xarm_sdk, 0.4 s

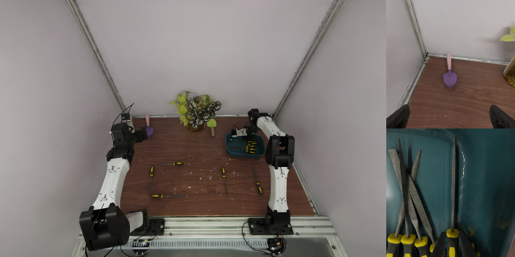R 497 -284 39, 12 12 -99, 99 -7 11, 16. L 400 365 275, 89 13 -44, 14 -99 1, 93. Camera -126 50 897, 65 1 -76, 0 -100 -2
right.set_servo_cartesian([497.1, -284.0, 39.1, 173.6, -7.5, 86.6])
right.set_gripper_position(150)
left.set_servo_cartesian([400.5, 365.4, 275.1, 179.3, -64.1, 8.9])
left.set_gripper_position(850)

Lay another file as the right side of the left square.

right.set_servo_cartesian([497.6, -283.8, 30.6, 173.8, -7.6, 86.5])
right.set_gripper_position(141)
left.set_servo_cartesian([400.4, 365.3, 275.0, 179.4, -64.0, 8.8])
